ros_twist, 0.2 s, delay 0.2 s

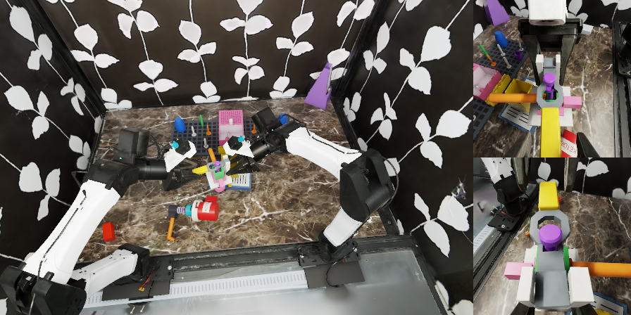R 242 3 209, -23 87 -43, 97 25 -1, 31. L 209 100 264, 21 -82 -53, -97 -25 1, 39. Camera -160 3 880, 55 -4 -84, -9 -100 -1

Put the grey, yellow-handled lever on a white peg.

right_twist: {linear: {x: 0.000, y: 0.000, z: 0.000}, angular: {x: 0.00, y: 0.00, z: 0.00}}
right_gripper: {position: 0.000}
left_twist: {linear: {x: 0.003, y: -0.014, z: -0.006}, angular: {x: 0.00, y: 0.00, z: 0.00}}
left_gripper: {position: 0.039}
